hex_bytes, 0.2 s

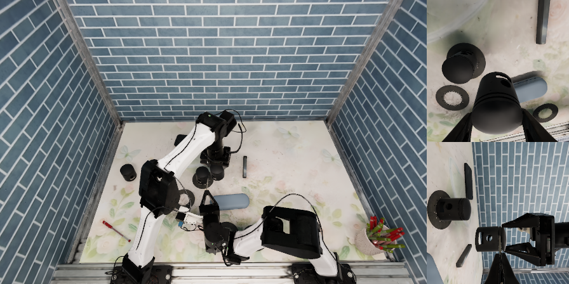R -25 748 372, -14 0 99, -2 -100 0, 2. L 11 726 483, 7 100 5, 98 -6 -20, 56. Camera 889, 0 77 64, 100 0 0

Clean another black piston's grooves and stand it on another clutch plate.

8087FB7FB7FD807804FFF7F78108017FA800810D40
